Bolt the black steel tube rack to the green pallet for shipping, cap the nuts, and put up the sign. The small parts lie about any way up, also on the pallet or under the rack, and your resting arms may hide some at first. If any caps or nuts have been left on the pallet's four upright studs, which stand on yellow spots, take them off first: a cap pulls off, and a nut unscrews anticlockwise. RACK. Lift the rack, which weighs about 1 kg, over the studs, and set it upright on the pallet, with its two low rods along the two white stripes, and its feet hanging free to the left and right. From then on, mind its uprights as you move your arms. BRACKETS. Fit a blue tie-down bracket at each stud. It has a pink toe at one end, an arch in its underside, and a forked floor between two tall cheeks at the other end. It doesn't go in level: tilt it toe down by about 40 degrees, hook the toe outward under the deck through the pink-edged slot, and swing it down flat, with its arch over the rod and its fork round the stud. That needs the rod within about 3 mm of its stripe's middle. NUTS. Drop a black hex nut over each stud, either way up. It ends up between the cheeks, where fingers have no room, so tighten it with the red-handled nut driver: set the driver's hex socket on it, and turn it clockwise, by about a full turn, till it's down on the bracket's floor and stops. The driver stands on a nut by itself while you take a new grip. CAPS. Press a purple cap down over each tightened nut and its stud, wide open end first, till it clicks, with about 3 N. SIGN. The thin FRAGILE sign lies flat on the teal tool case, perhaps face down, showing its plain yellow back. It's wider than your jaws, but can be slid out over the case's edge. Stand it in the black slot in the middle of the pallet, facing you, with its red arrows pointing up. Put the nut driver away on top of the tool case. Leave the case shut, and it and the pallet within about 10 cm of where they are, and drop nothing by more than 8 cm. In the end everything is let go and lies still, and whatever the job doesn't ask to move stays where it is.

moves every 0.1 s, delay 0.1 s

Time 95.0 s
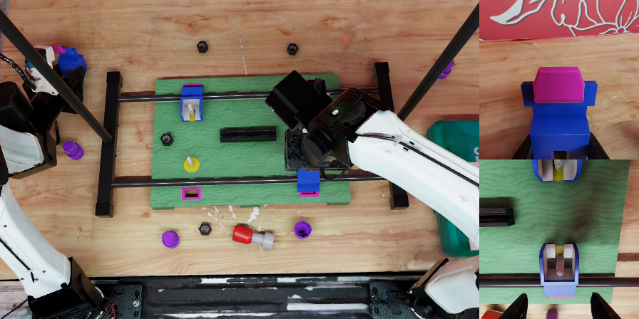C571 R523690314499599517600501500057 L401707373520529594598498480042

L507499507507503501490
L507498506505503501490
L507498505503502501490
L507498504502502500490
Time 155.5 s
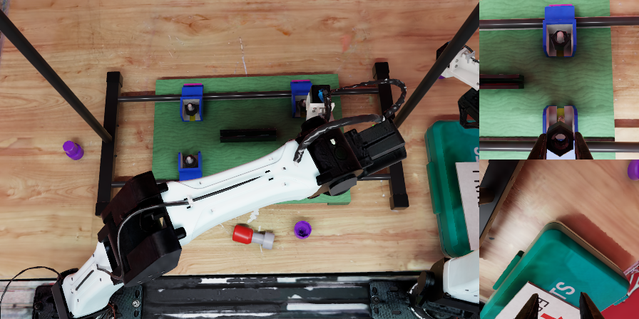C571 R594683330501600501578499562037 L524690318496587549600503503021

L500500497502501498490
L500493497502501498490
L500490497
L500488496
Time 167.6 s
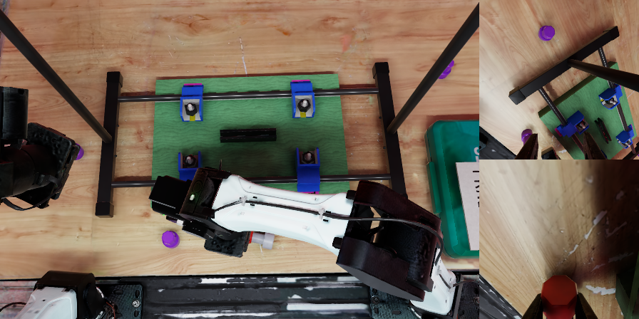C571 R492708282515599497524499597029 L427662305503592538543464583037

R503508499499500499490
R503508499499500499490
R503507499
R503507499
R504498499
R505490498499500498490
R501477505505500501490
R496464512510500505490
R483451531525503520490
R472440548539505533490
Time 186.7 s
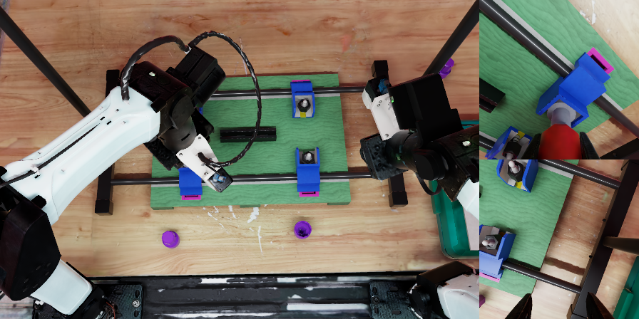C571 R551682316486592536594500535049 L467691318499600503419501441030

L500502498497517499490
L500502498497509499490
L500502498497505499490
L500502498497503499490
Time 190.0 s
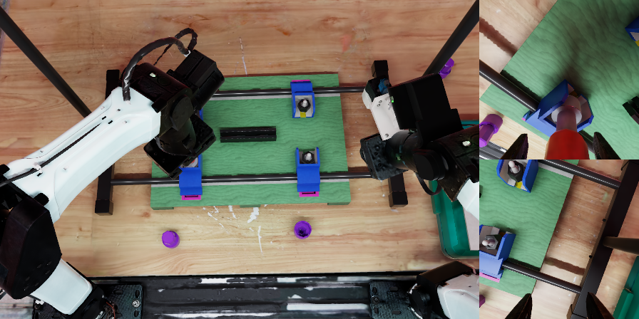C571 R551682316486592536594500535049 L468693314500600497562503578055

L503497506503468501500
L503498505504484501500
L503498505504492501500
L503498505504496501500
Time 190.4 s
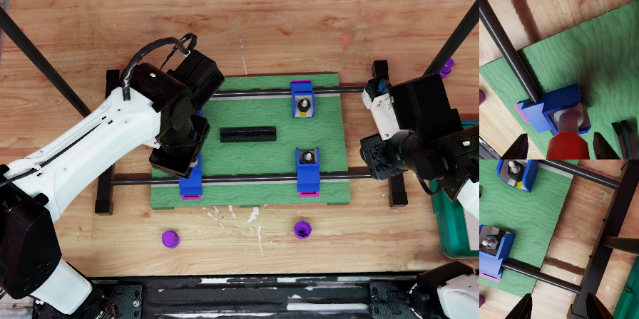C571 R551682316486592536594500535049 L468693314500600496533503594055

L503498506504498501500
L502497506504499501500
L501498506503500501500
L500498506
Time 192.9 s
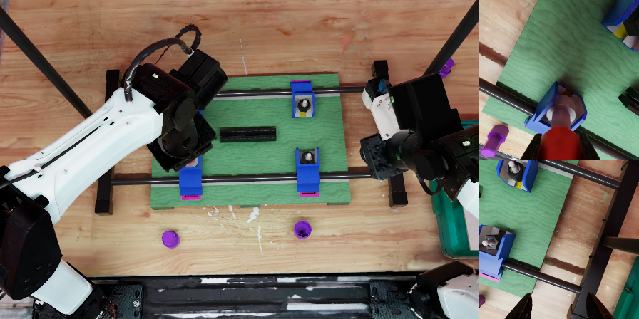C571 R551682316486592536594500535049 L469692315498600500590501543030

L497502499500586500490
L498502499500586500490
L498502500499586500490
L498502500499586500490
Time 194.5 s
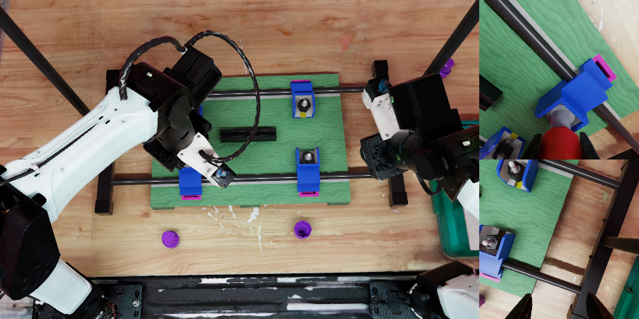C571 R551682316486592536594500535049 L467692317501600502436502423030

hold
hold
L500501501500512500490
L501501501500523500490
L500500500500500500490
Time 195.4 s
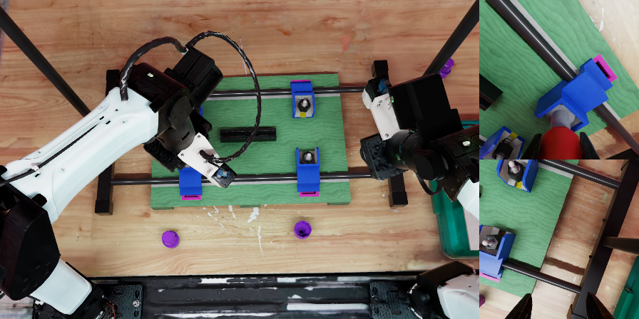C571 R551682316486592536594500535049 L467692317501600502436502423030

L499498499500493501490
L498491498499493501490
L497483496499494501490
L496473496498496501490
L496467495498496501490
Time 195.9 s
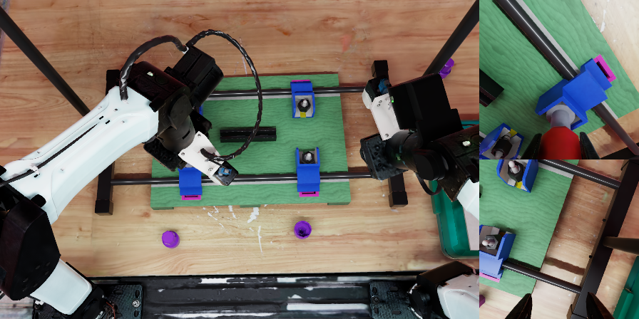C571 R551682316486592536594500535049 L467691317500600502438501421030

L496464496499495501490
L497464495499493501490
L497468498498479500490
L498473501498466499490
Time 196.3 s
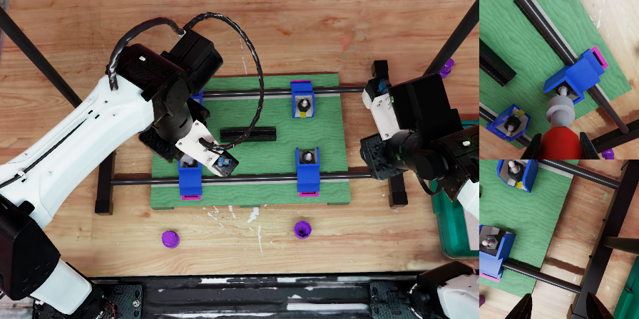C571 R551682316486592536594500535049 L467680318499600503442502418030

L499482505498453499490
L499491506496444499490
L498497509495439499490
L497499510496437499490
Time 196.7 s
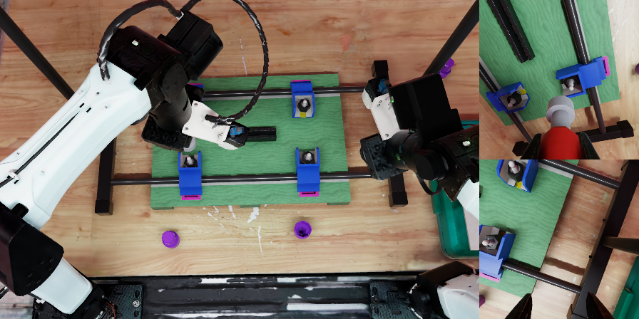C571 R551682316486592536594500535049 L468675320499600504476504403030

L497498511497436499490
L498498512497435499490
L499498513498435499490
L498500513498435498490
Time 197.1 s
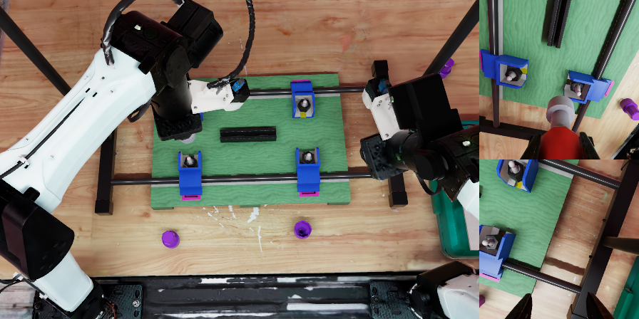C571 R551682316486592536594500535049 L468674325498600503540503408030

L498500512498435498490
L498500513498435498490
L499500514498435498490
L500501513498435498490
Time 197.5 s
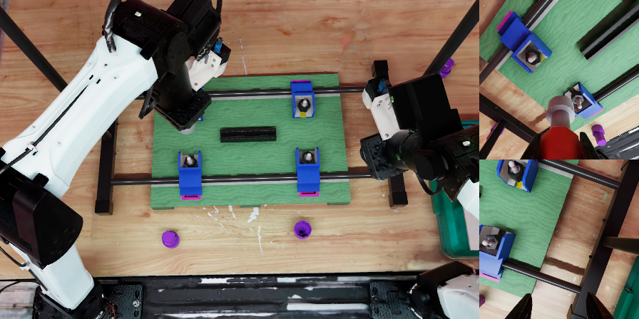C571 R551682316486592536594500535049 L468674329497600502584503446030

L500501512498435498490
L500501512498435498490
L499501513498435498490
L499502513498435498490
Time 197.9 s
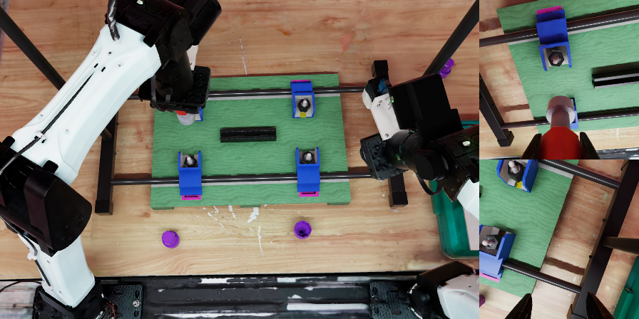C571 R551682316486592536594500535049 L468674333497600502600502502030

L498503513498435498490
L498504512499435498490
L498504512498435498490
L498504513499435498490
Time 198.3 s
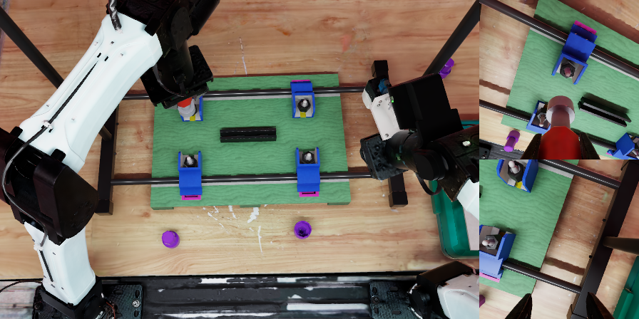C571 R551682316486592536594500535049 L468675336498600501586501551030

L498505515499435497490
L498507514498435497490
L498511514498438497490
L499514515499441497490
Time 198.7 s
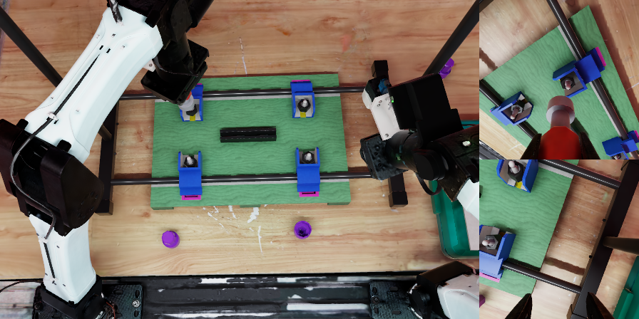C571 R551682316486592536594500535049 L468676341499600502537499593030

L499517511498457498490
L500520509498471498490
L499517505498483499490
L499515502497489499490
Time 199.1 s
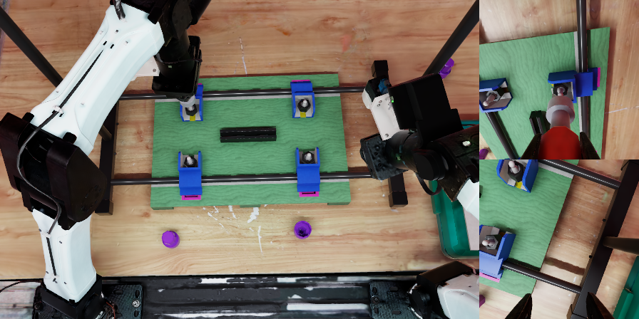C571 R551682316486592536594500535049 L468679343499600502508498600030

L498510502497492500490
L498509501497494500490
L498508500497495500490
L498508500497496500490
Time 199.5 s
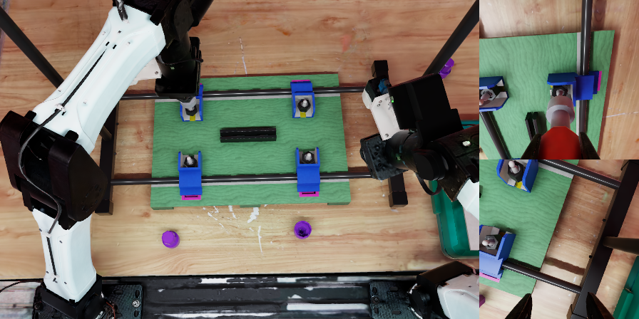C571 R551682316486592536594500535049 L468680344499600502503498600030

L498506500498497500490
L498505500
L499502499
hold
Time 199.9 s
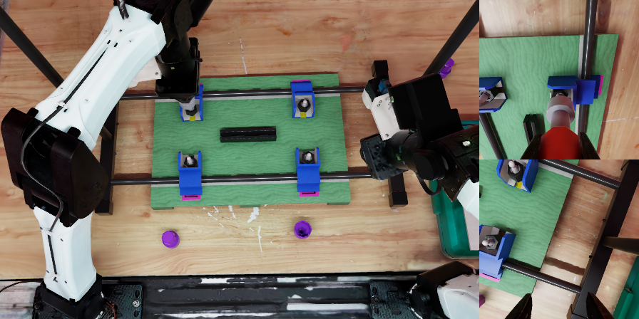C571 R551682316486592536594500535049 L468682344499600501499499600030

hold
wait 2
L501503500
L503506501
L503508501
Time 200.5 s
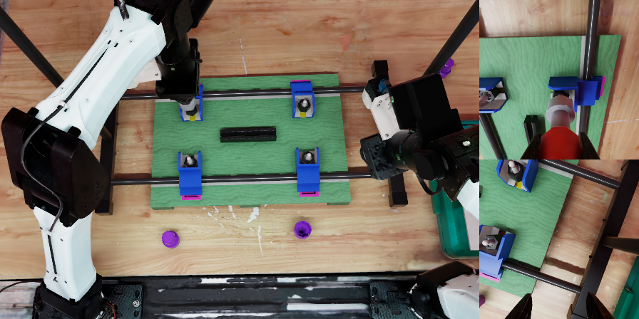C571 R551682316486592536594500535049 L468683344499600500499500600030

L503509501
L503507500
L503503501
L503499501
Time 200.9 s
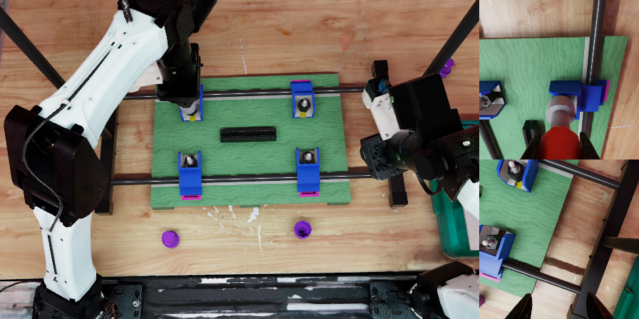C571 R551682316486592536594500535049 L468686344499600499499501600030

L503498501
L502498500
L502498500
L502498500
L502498500
L502499500
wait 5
L500502500
L500505501
L500508500
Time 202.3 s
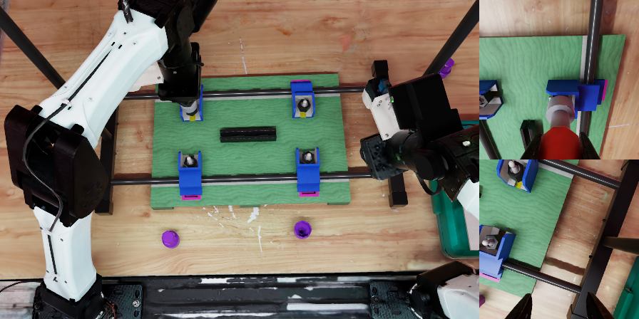C571 R551682316486592536594500535049 L468686344500600500499500600030

L500510499
L499508499
L499503500
L498502500500517500490
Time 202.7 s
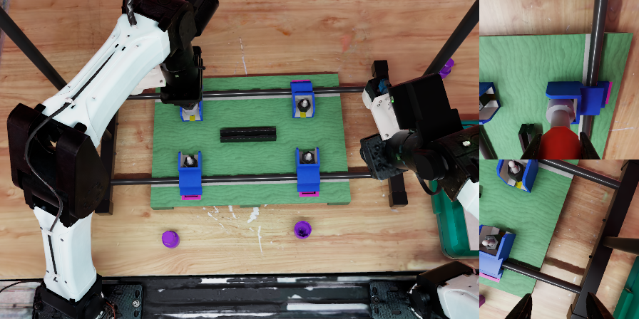C571 R551682316486592536594500535049 L468688344500600500499500600030

L498502500500534500490
L498504500501545501490
L498504499501550501490
L498504499501551501490
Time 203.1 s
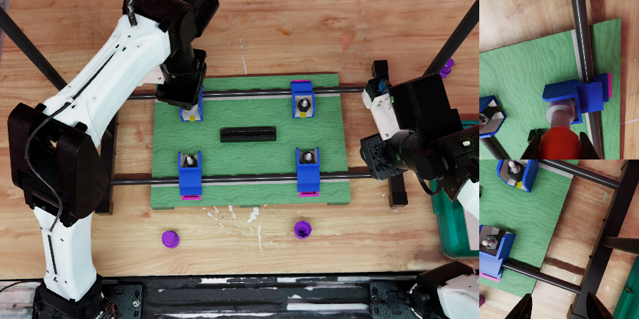C571 R551682316486592536594500535049 L468690344500600499530501595030

L498502500501551500490
L498501500501552500490
L498502500501554500490
L497502499501564500490
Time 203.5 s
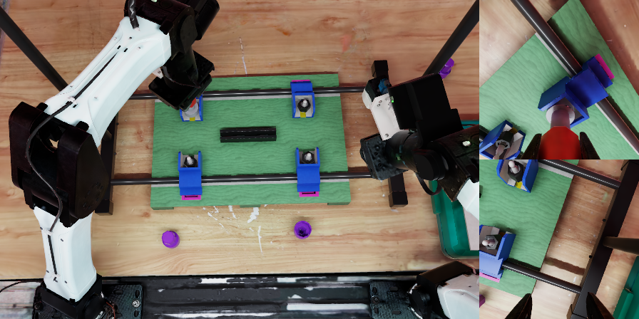C571 R551682316486592536594500535049 L468691343499600499571501571030

L497503499501573500490
L497503500501580500490
L498503500501582500490
L497503500501584500490
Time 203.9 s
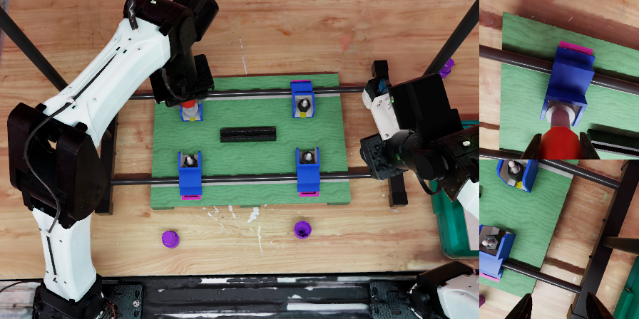C571 R551682316486592536594500535049 L468691343499600500598501519030

L497503500501584500490
L497503501500584501490
L497502501500584501490
L497503502500584501490
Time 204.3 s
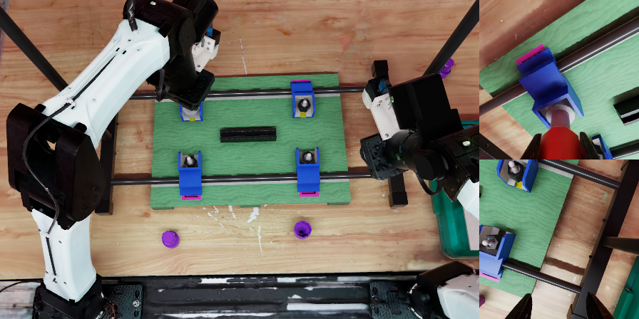C571 R551682316486592536594500535049 L467691343499600501577502436030

L497503502500584501490
L498503502499584500490
L498503502499584500490
L498503502499584500490
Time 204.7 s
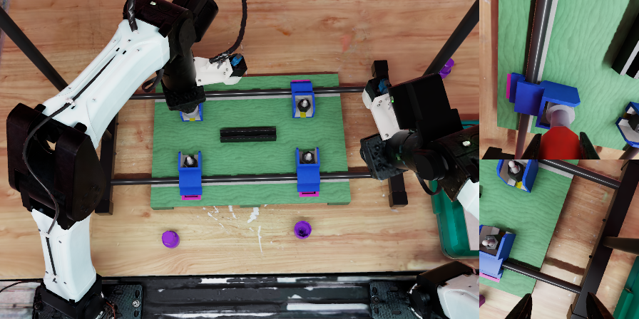C571 R551682316486592536594500535049 L466691343498600502509502400030

L499503502499584500490
L499504502499578500490
L499504502499572500490
L499504502498551500490
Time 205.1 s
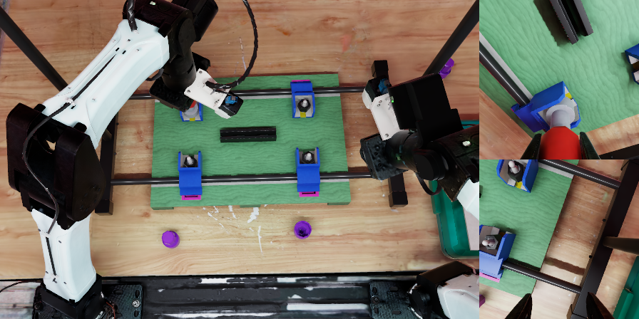C571 R551682316486592536594500535049 L466691344499600502439501421030

L499504501498532500490
L499504501498517500490
L499503501498509499490
L499502501498505499490
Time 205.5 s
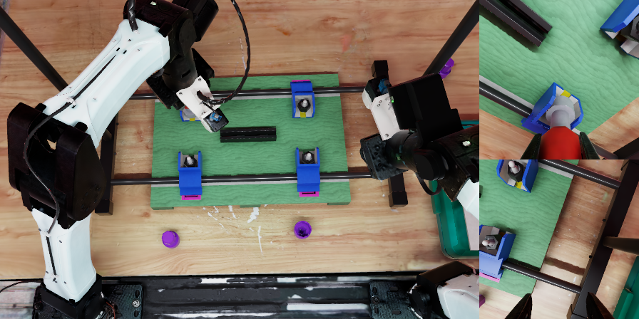C571 R551682316486592536594500535049 L467691344499600502421500438030

L498502501498503499490
L499502501
L499501500
hold
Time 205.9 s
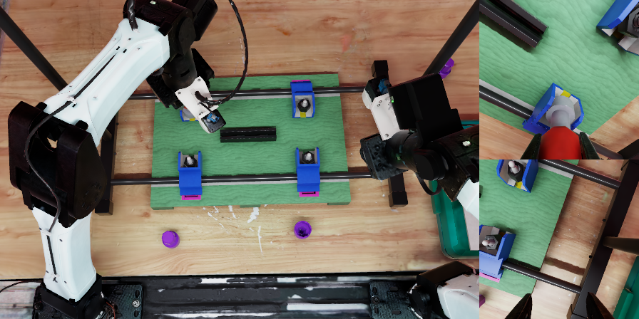C571 R551682316486592536594500535049 L466692345500600501419500441030

L499501500500499500526
L499501500500499500526
L499501500500499500518
hold
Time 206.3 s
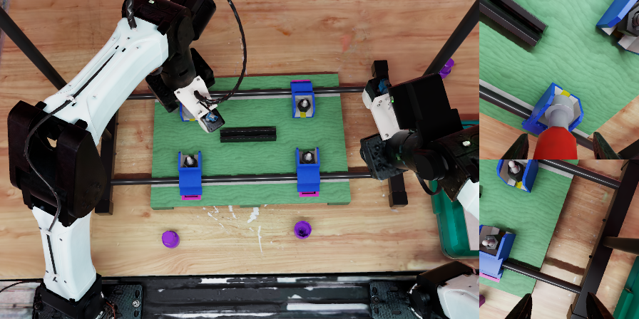C571 R551682316486592536594500535049 L466692345500600500420500441054

hold
hold
L500500499500481500500
L500500499500463500500
L499500498500441500500
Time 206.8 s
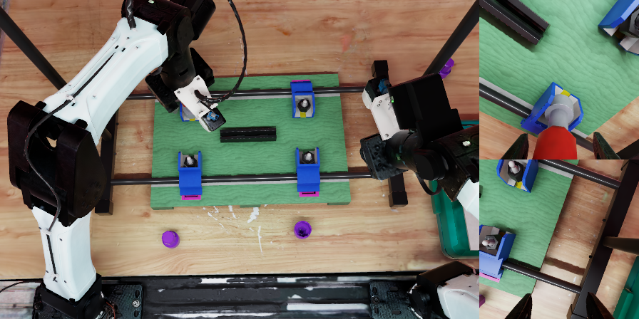C571 R551682316486592536594500535049 L466692345500600500424500435054

L499500498499427499500
L499501497499419499500
L499501496499415499500
L499500496499414499500
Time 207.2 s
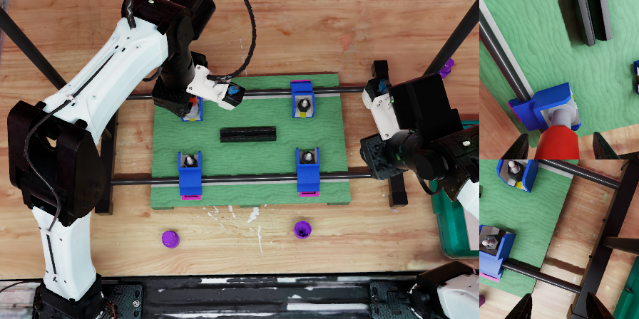C571 R551682316486592536594500535049 L466692344500600500488500401054

L500499496500413499500
L501498497500413499500
L501498497500413499500
L502496498501413499500
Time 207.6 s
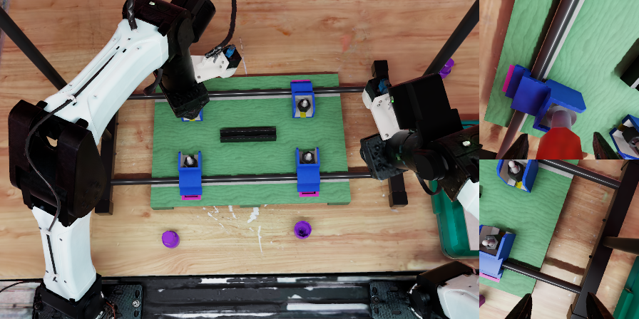C571 R551682316486592536594500535049 L466693343499600499564500423054

L503496497501413499500
L503496497501413499500
L503496497501413499500
L504496498501413500500
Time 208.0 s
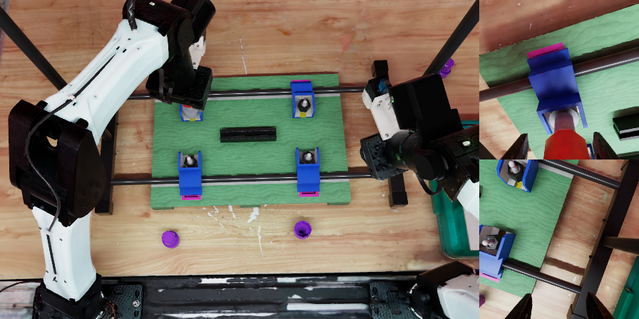C571 R551682316486592536594500535049 L466693343499600499600501495054

L504496499501413500500
L503495500501413500500
L503495501502413500500
L503495502502420500500
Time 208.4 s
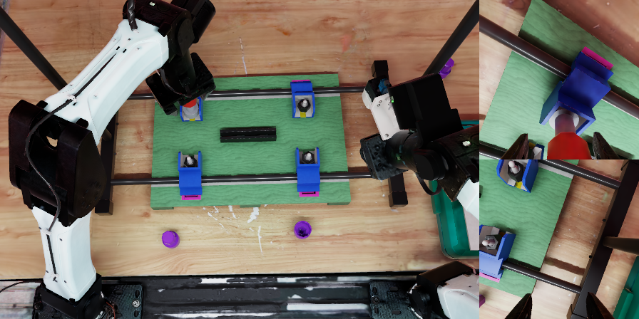C571 R551682316486592536594500535049 L467693343500600498578501562054

L503495502502426500500
L503495502502448500500
L503495502502468501500
L503495502502483501500
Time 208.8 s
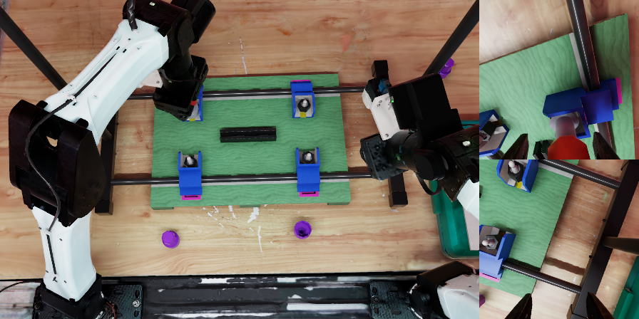C571 R551682316486592536594500535049 L467693343500600497525502597054

L503495502503491501500
L503496502502496501500
L502496502502498501500
L502496502
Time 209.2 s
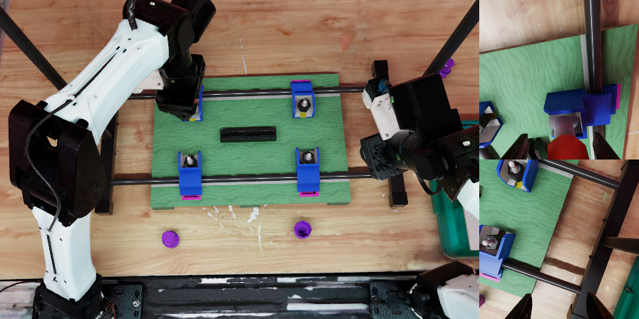C571 R551682316486592536594500535049 L468693343501600498515502599054

L501497501
hold
L498499501
L498499501
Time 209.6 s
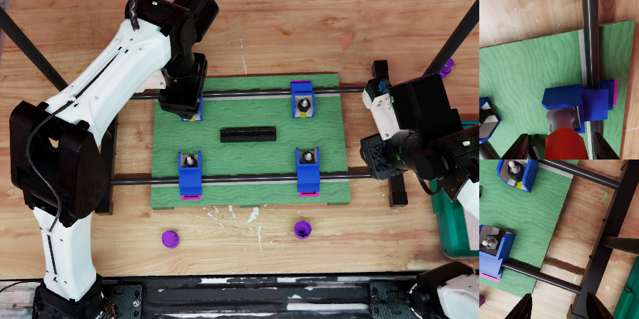C571 R551682316486592536594500535049 L468692344500600499514501599054

L498499500
hold
hold
hold
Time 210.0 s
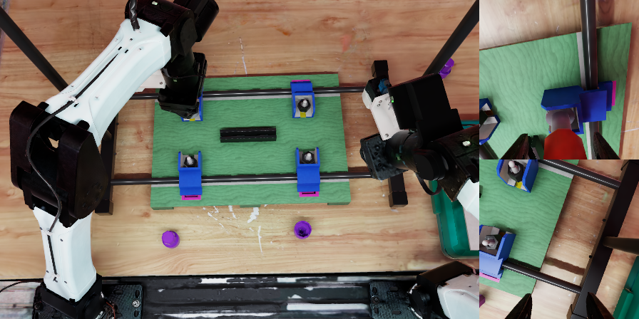C571 R551682316486592536594500535049 L468692344500600500514500599054

L499500499500500500463
L499500499500500500463
L499500499500500500480
L500500499500500500488
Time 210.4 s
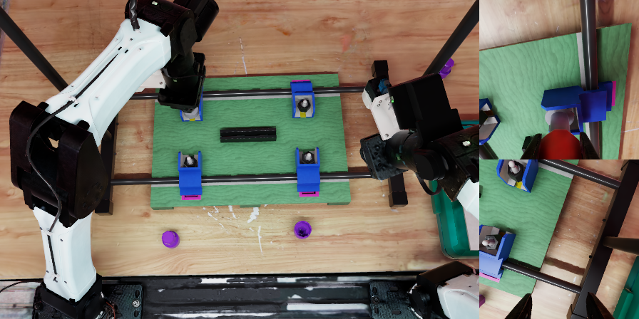C571 R551682316486592536594500535049 L468692344499600500514500599030

L500500499500500500488
L500500499500500500488
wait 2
L499500499500519500490
L499500499500538500490
L499500499500559500490
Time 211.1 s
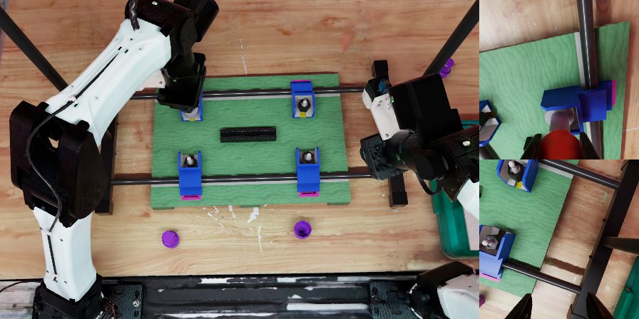C571 R551682316486592536594500535049 L468692344499600500521500598030

L500501499500573501490
L500501498500581501490
L499501498500585501490
L498501499500586501490
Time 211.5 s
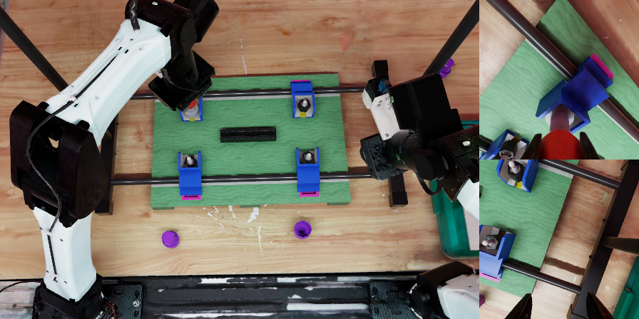C571 R551682316486592536594500535049 L468692343499600500582501557030

L498501499500586501490
L498501499500587501490
L499501499501587501490
L499501500501587501490
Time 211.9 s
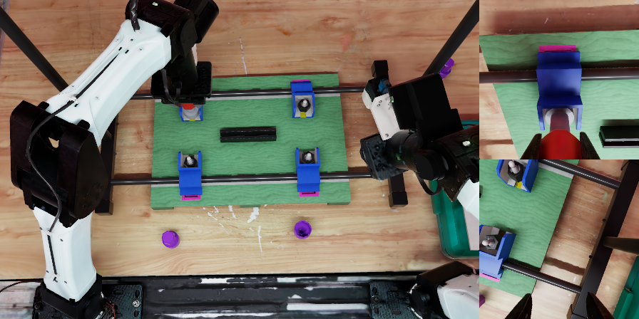C571 R551682316486592536594500535049 L468693343499600500599501489030

L499501500500587500490
L499501500500587500490
L500501500500587500490
L500502500500587500490
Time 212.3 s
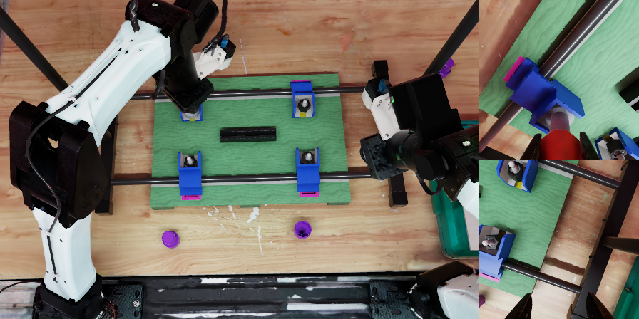C571 R551682316486592536594500535049 L467693343499600500552501414030

L500502501500587500490
L500500500500500500490
L500500500500500500490
L500500500500496500490
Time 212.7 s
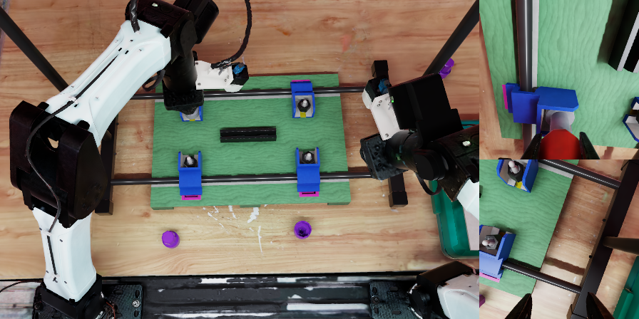C571 R551682316486592536594500535049 L467693343499600500517501402029

hold
L500500500500516500490
L500501501500530500490
L500501501500546500490
